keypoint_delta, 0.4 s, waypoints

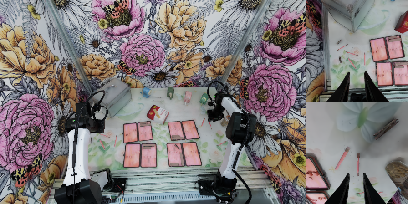R 443 837 537, 0 100 1, 100 0 4, 29. L -284 680 388, 1 88 47, 100 1 -3, 31. Camera 885, 2 76 64, 100 -2 0

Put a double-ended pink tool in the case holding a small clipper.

R504543498498500499507499498 L500500500496500500505500499
